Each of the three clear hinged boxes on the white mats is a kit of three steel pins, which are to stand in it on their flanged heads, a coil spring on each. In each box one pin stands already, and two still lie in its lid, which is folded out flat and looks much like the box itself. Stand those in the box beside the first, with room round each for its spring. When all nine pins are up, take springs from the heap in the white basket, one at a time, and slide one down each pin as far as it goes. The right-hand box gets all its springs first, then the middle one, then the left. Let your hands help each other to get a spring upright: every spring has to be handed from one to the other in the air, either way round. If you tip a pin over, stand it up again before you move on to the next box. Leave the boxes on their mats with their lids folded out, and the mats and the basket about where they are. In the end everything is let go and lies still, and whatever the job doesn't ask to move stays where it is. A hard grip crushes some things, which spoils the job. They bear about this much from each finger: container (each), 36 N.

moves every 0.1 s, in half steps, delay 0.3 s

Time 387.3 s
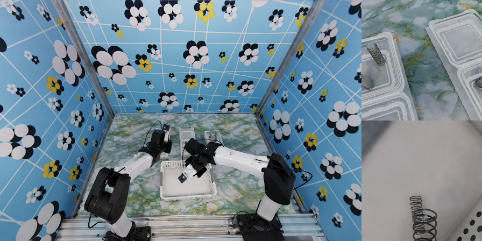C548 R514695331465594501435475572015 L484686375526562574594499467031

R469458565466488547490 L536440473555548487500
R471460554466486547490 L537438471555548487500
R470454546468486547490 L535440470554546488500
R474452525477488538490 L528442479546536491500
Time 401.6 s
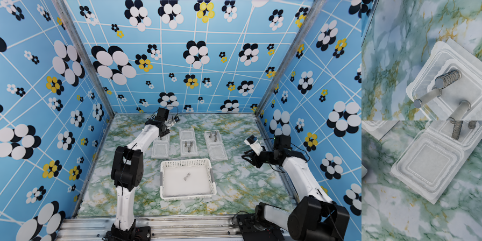C548 R587682348450573547574509567029 L475685402495579561549555433015

R460506513497546499500
R458502514496552500500
R457500516496558502500
R459496516500550500500
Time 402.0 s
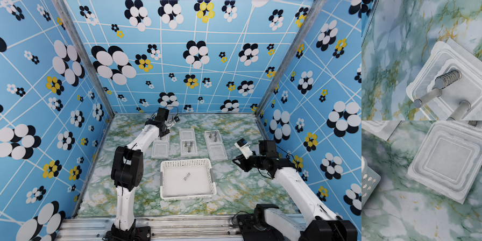C548 R575685344456577546582513555029 L475685402495579561549555433015

R458498514501554502500
R456496515501560502500
R459494516503552501500
R453492518502554504500
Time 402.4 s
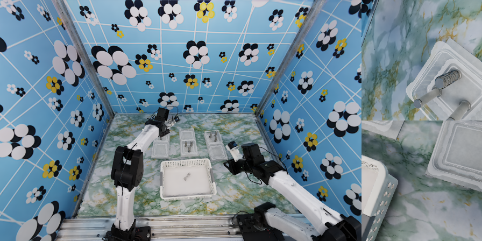C548 R564688340466582547591517537029 L475685402495579561549555433015

R447482523505560507500
R447474523508550508500
R442478516505552507500
R440484513502556506500
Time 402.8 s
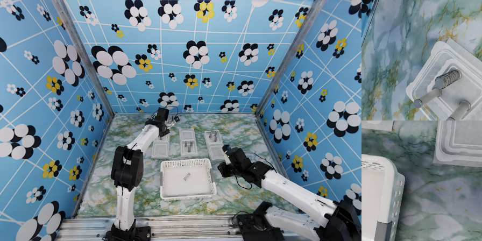C548 R557692336476586545596517521029 L475685402495579561549555433015

R444484511504548505500
R441490506502550506500
R442492503502554506500
R443490505504546505500
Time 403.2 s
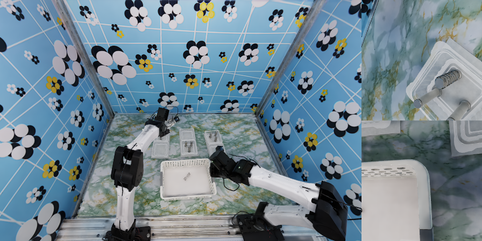C548 R544693334485589544598518499029 L475685402495579561549555433015

R440498502502546504500 L500506504
R441504499502548504500 L500512509503500501490
R444504500501542502500 L500512509
R442512497501542502500 L499524518504502500490
